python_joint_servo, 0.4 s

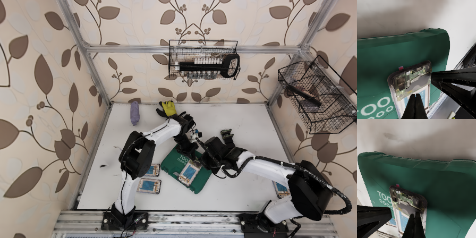R joints 43 87 50 -23 -5 81, 247 -47 83, 30 42 -86, -51 -69 -51, 0. L joints -37 120 96 -67 33 2, 270 -1 93, -33 -44 -84, -51 -66 55, 0. Camera -135 62 899, 63 1 -77, 1 -100 -1
right.servo_j([0.750, 1.512, 0.867, -0.398, -0.092, 1.420])
right.gripper.move(0.000)
left.servo_j([-0.638, 2.093, 1.672, -1.175, 0.574, 0.031])
left.gripper.move(0.000)

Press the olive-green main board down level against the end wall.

right.servo_j([0.759, 1.519, 0.807, -0.290, -0.101, 1.420])
left.servo_j([-0.628, 2.109, 1.585, -1.071, 0.577, 0.016])
